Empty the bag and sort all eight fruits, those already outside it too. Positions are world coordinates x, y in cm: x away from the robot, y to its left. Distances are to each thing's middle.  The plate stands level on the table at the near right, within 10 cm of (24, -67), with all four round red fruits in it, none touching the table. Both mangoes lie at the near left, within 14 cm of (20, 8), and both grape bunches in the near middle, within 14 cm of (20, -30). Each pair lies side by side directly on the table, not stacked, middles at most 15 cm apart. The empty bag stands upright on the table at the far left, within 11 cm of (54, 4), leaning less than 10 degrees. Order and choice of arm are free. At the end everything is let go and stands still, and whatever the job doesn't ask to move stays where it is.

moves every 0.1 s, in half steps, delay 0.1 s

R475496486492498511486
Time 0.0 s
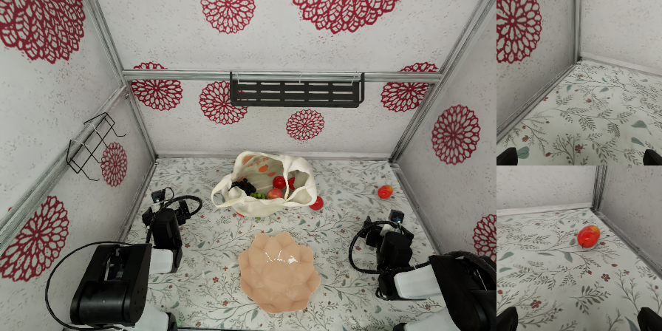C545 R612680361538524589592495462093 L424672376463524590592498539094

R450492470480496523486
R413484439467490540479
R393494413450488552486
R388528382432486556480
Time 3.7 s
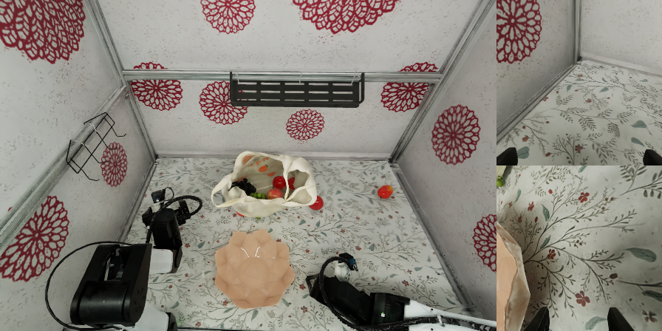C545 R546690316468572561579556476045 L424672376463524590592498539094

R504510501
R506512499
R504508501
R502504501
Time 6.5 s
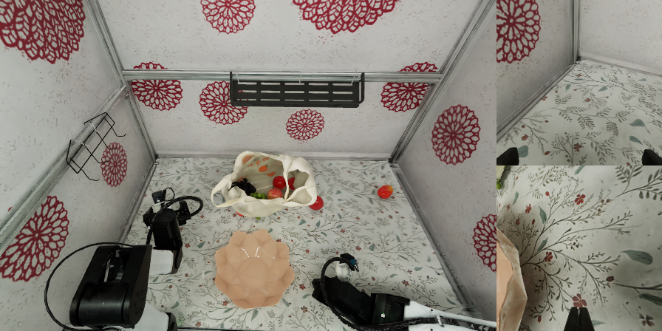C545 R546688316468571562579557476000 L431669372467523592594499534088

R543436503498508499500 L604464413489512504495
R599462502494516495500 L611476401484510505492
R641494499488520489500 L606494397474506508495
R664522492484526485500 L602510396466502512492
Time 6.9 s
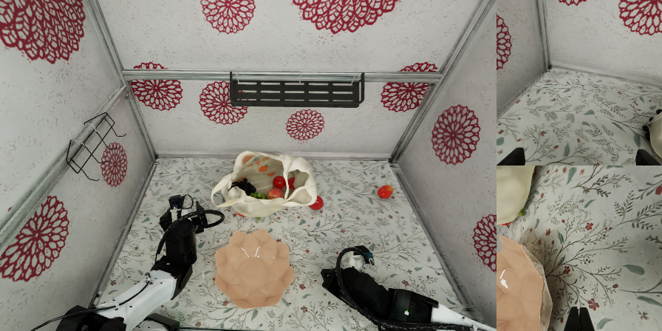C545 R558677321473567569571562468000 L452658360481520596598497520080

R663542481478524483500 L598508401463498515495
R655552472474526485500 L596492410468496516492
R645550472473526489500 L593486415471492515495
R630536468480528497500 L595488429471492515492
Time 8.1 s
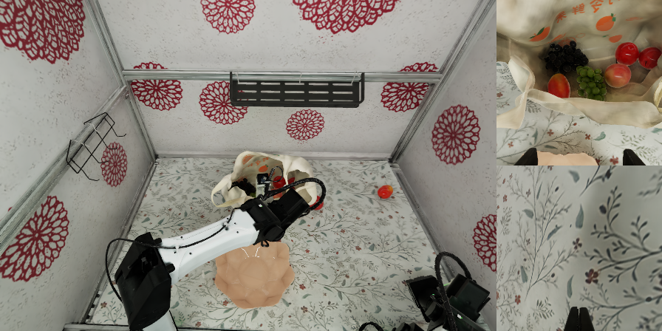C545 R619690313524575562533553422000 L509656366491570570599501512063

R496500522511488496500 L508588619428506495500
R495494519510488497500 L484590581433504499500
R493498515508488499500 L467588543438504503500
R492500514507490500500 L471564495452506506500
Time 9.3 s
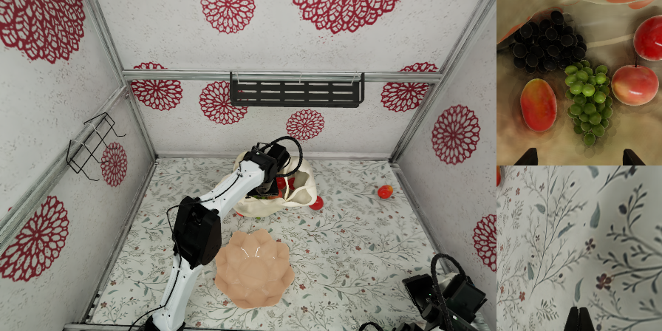C545 R618690316521571567539557428000 L507672385494593536599502511063

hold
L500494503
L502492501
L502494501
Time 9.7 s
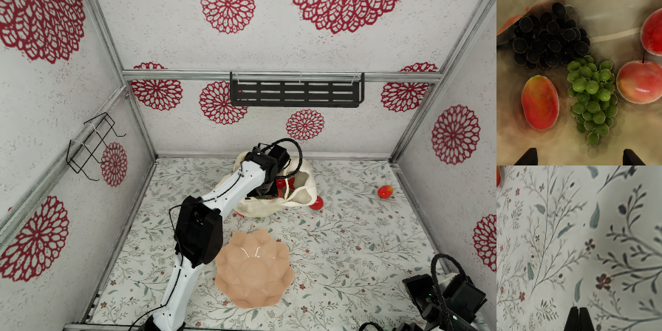C545 R618690316521571567539557428000 L507672385493593535599503511063

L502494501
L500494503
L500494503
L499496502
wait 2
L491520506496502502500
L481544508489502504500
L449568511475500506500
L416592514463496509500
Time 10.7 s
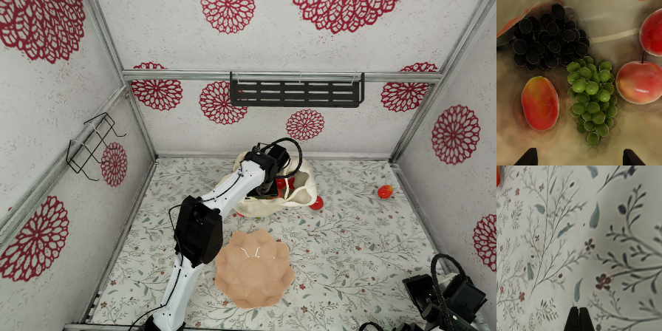C545 R618690316521571567539557428000 L506674386493594533599504510063

L408598513461496508500
L414588505464496508500
L451574495476500505500
L477572490483504502500
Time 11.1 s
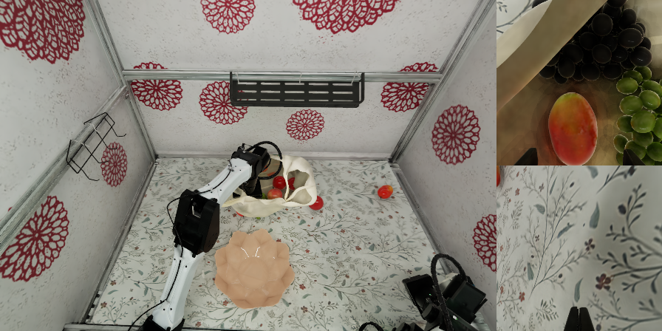C545 R618690316521571567539557428000 L491686390488598519598509515063

L490574490489504502500
L495572494492504501500
L497564498494504501500
L496556499
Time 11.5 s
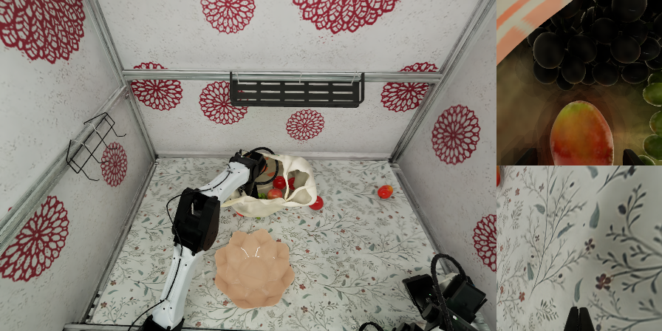C545 R618690316521571567539557428000 L491694390488598516599510513063

L497544498
L495536496
L494530495493500500500
L492528491492500501500
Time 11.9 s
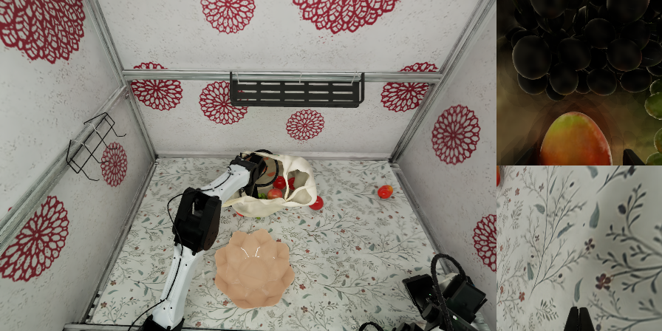C545 R618690316521571567539557428000 L491695390489598517599509513063

L490530490492500501500
L490528490492500501500
L490526490493500502500
L494516495
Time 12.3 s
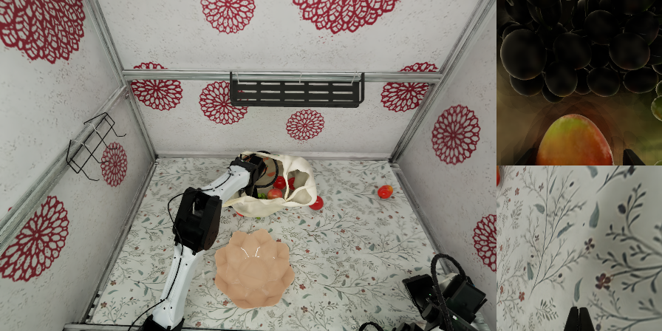C545 R618690316521571567539557428000 L491698389488598515599510512063

L497506498
hold
hold
L498500499500500500460
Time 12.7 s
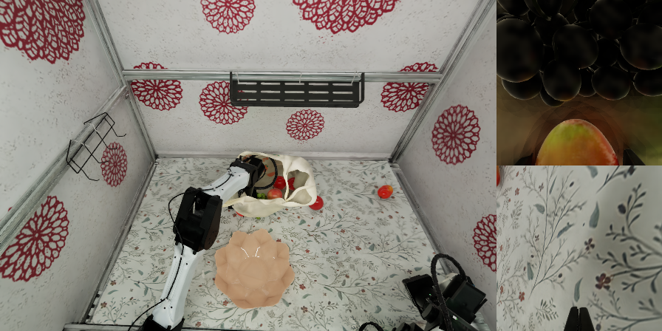C545 R618690316521571567539557428000 L490699389488598514599510512057

L500498500500500500460
L500498500500500500460
L500498500500500500460
L500498500500500500460
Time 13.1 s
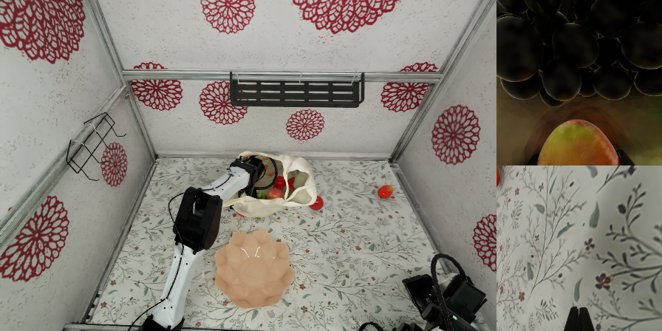C545 R618690316521571567539557428000 L490699389488598514599510512050

hold
L500486500
L500474500
L507448500
L516424502
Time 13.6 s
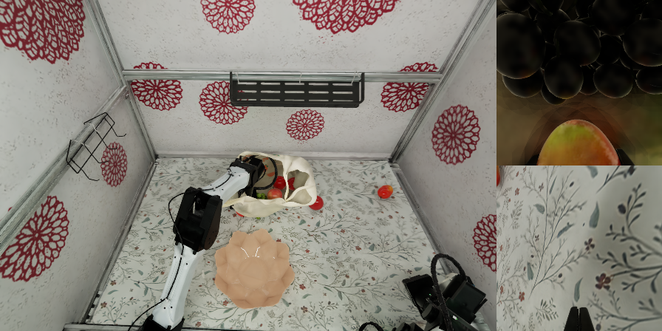C545 R618690316521571567539557428000 L490696389488598514599510512050

L526416502
L529426492
L519462482493498502490
L512488474491498506490
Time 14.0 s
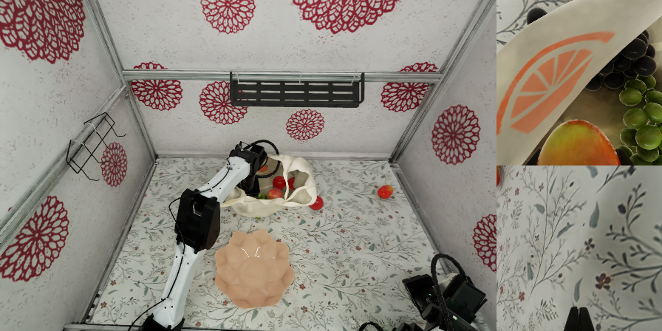C545 R618690316521571567539557428000 L494684392490598518599508512050

L504502475491498506490
L504500485495498504490
L506496495
L508492499
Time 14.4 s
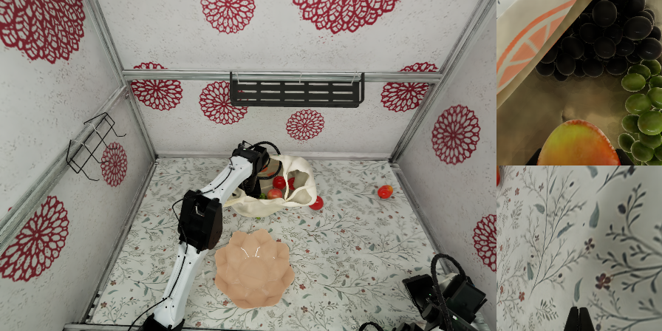C545 R618690316521571567539557428000 L493686389487598513599511512050

L508494499
L507498498
hold
hold
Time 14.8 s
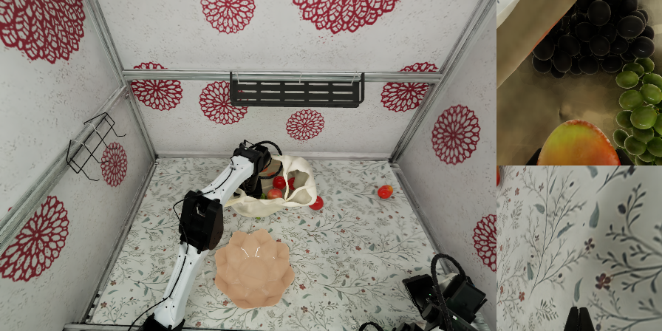C545 R618690316521571567539557428000 L494685389488598513599511512050

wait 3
L509470504511500498490
L518440506522498497490
L536390502542496494490
L550338500558496494490
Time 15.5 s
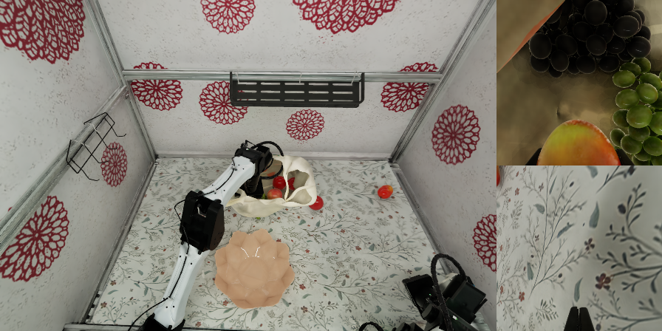C545 R618690316521571567539557428000 L496683389487598517599511513050

L547310471556494492490
L538308446548490494490
L512368398525484497490
L491426360507480500490
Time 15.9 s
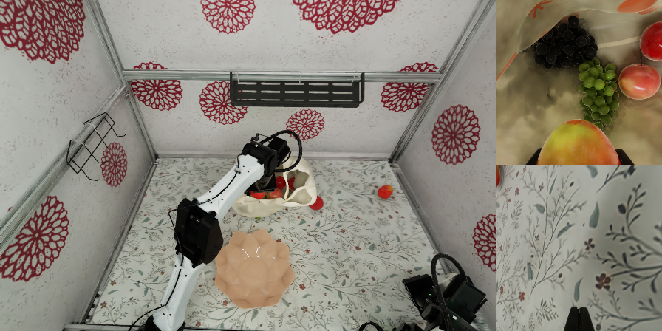C545 R618690316521571567539557428000 L506658381491592539599503515050

L479478333498478503490
L482498328498476499490
L488510335504474495490
L490514342509472492490
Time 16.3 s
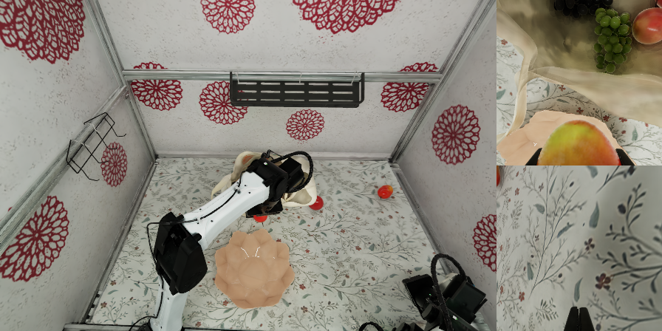C545 R618690316521571567539557428000 L505659351484593532597509521050

L473522351510468490490
L457528359508466489490
L413536386504464488490
L381540415500464487490
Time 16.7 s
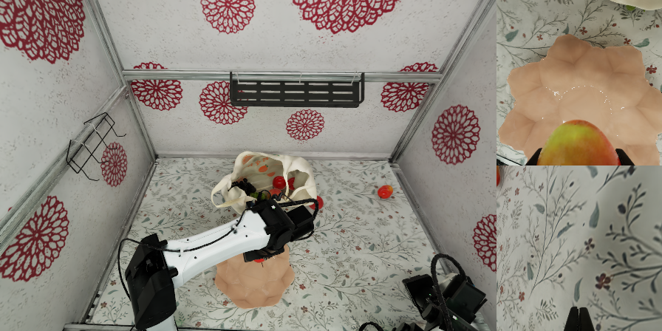C545 R618690316521571567539557428000 L499665325481593531595509531050

R468494506495486504514 L355540453495468486490
R438486513491472508513 L349540478492472487490
R385476516486450512522 L345540505490480487490
R355460515485438513512 L347542516486490492490
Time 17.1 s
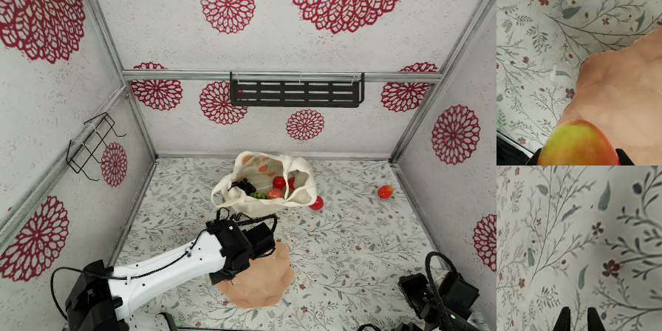C545 R609690318508574566548555432018 L473672320479595524586507550050

R335462505489434512519 L351542524485498493490
R335470492489440512513 L355542528485506493490
R339478483491450508514 L356546531485512493490
R346474488497458508508 L358548535486518492490
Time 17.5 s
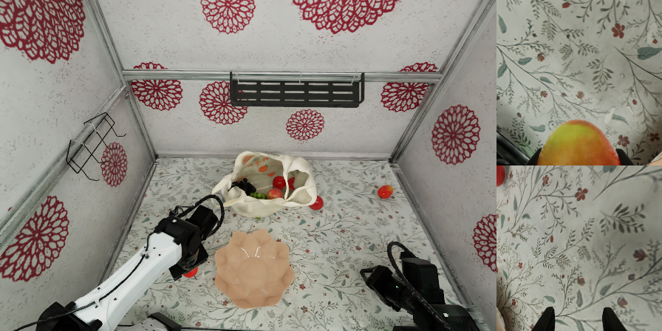C545 R574687315470579553575554461042 L441679325479597511577510563050

R348470502501472506500 L375560535489522492490
R345462518507482508500 L391574538492524491490
R363456534513496510500 L440584530498526493490
R378452541518506513500 L475582526505526496490
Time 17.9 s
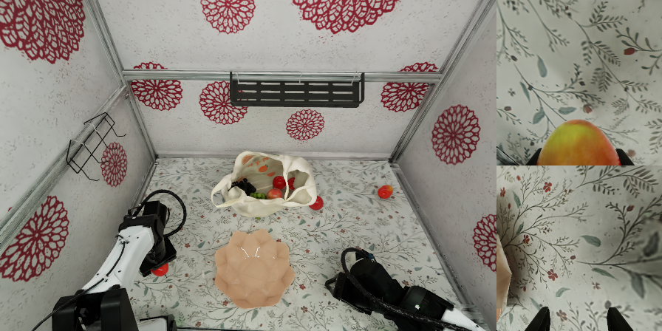C545 R551688311463583541583549474044 L423691327482598501578514561050

R424454540516512515500 L499566522511522498490
R456456534516512515500 L501550521513514500490
R479464527514510511500 L501526521513510500490
R487472520510508507500 L502512517511506498490
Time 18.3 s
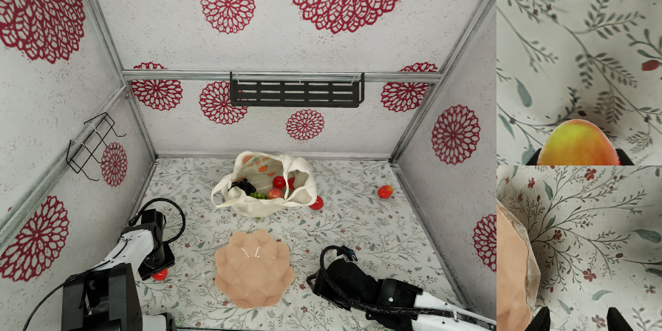C545 R545685313461580545580553473044 L423698329482598504582513556050

R489476517509506504500 L504506511508506499490
R489476514508504503500 L505506504505504496490
R490480513508502503500 L504506501502504497490
R492488507 L506506499502504497490
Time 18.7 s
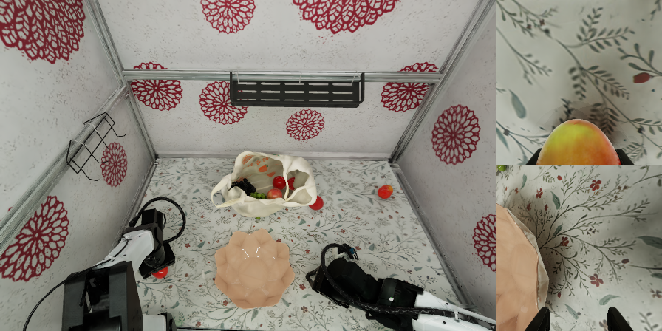C545 R544682315461578549578556473044 L423698330482598506582511556050

L504504498
L504502498
hold
L500496503
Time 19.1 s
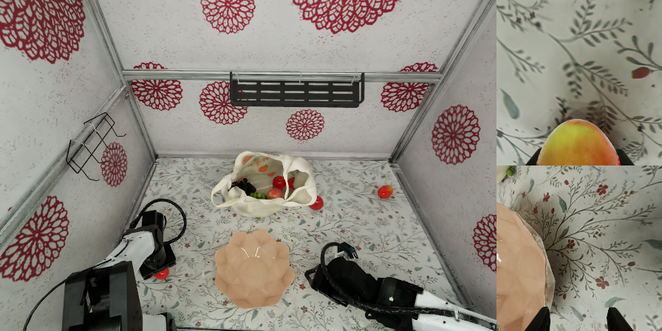C545 R544682316461578549578556474044 L424699330483598506583511555050

hold
hold
hold
hold
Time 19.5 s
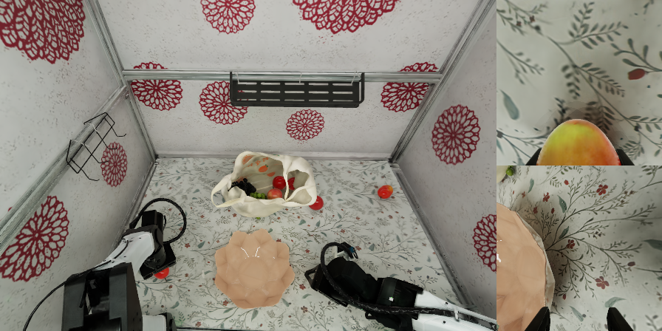C545 R543682316461578549578556474044 L424699330483598507583510555050

hold
R472500501498496499500 L498500499500500500518
R445500503498492499500 L498500499500500500518
R422510511500492500500 L498500499500500500516
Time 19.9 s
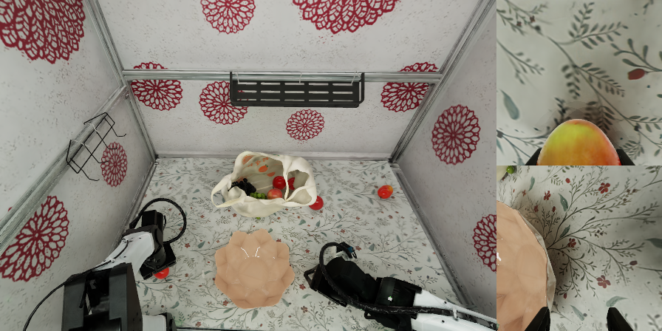C545 R540682315460578548580555475044 L424699330483598508583510555066

R416524521 L498498499
R435532526504500505500 L501486498
R450532530504502508500 L504472498
R465524526506502509500 L508440499502502501500
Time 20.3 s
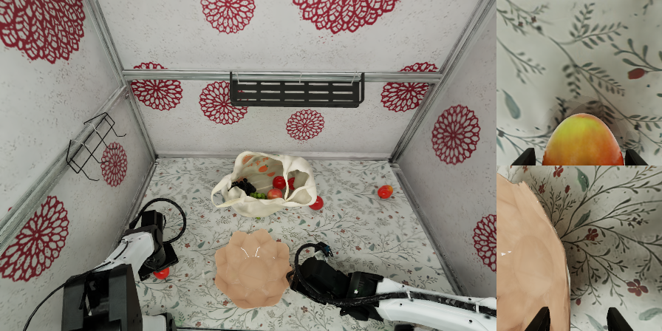C545 R529689318461580545582553477044 L424698330483598508583510555066

R473522522505502506500 L510410503
R486514515504502505500 L507396508521520506500
R496508509 L503398502536538509500
R502504504 L500406497546550510500
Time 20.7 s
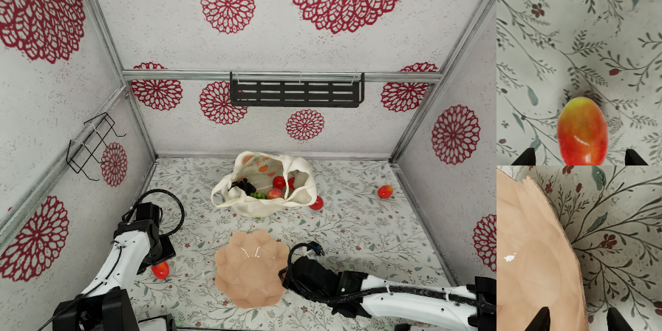C545 R525691320458578546580556478044 L424682332481596522587506550066

R506506502 L498412503548556509500
R509510502 L498428509540550507500
R510510500 L505438516532548504500
R510510500 L510460520520536503500
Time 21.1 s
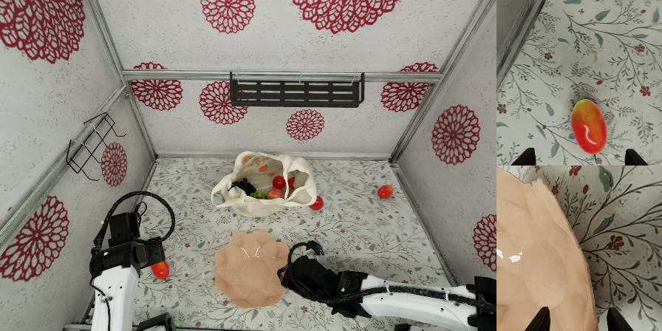C545 R524690320457577547579557478044 L422669329483586549595501531066

R510512497 L511476521512526501500
R510510497 L511480521510518500500
R507508498 L505480519509510502500
R503504500 L501480518509506502500
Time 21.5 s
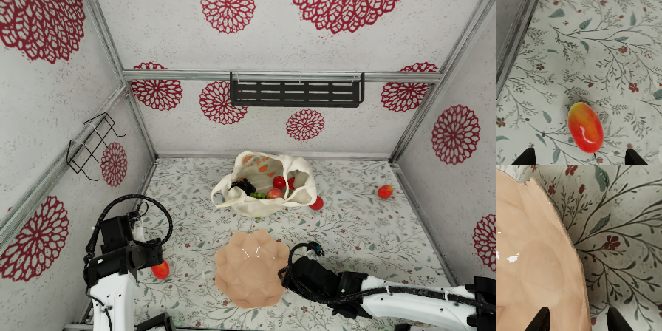C545 R525691320458578547580556478044 L423668330487585551597500524066

L499482517507504500500
L499482517507504500500
L499484514507502500500
L498492509
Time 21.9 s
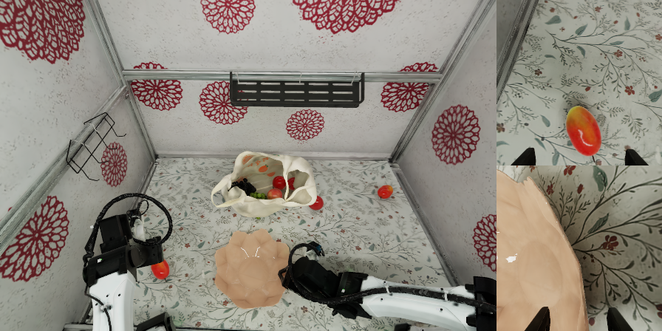C545 R525691320458578547580556478044 L423666332488584553598500522066

L498498503
hold
hold
hold
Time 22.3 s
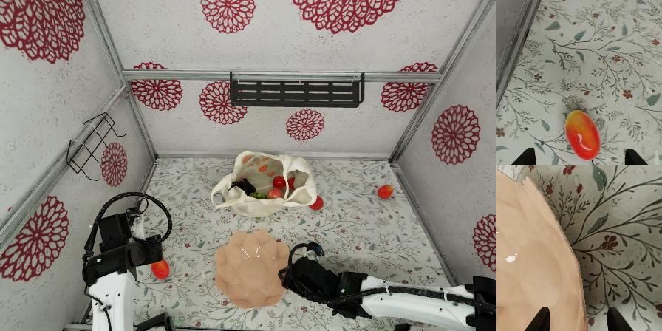C545 R525691320459578547580556478044 L423666332488583554598500522066

hold
R503500500500500500460
R503500500500500500460
R503500500500500500478
R501500498
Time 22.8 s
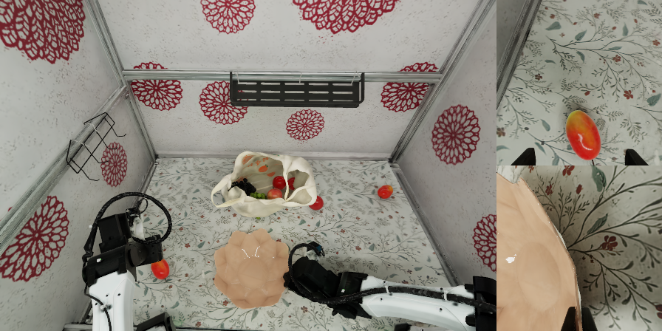C545 R525691320459578547580556477003 L423666332488583554598500522066

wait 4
R501484498 L534488498498500499500
R501468498 L567476498497502498500
R527446501498502499497 L612458498496502495507
R549428502500504500497 L632448492493492492507
